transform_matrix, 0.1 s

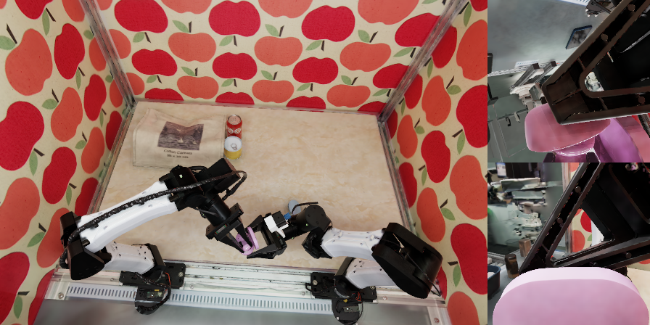R 44 13 224, -43 89 11, 90 44 -2, 58. L 28 19 270, -54 -66 -52, 58 -74 34, 20. Camera -182 24 974, 54 1 -84, 6 -100 2
right matrix: 0.066 0.898 -0.435 0.044 -0.087 0.439 0.894 0.013 0.994 -0.021 0.107 0.224; gripper: 0.058
left matrix: 0.606 0.583 -0.541 0.028 0.121 -0.740 -0.662 0.019 -0.786 0.335 -0.519 0.270; gripper: 0.020

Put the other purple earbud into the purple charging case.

right matrix: 0.066 0.898 -0.435 0.044 -0.087 0.439 0.894 0.013 0.994 -0.022 0.107 0.224; gripper: 0.045
left matrix: 0.598 0.598 -0.533 0.030 0.160 -0.741 -0.652 0.020 -0.786 0.305 -0.538 0.262; gripper: 0.016
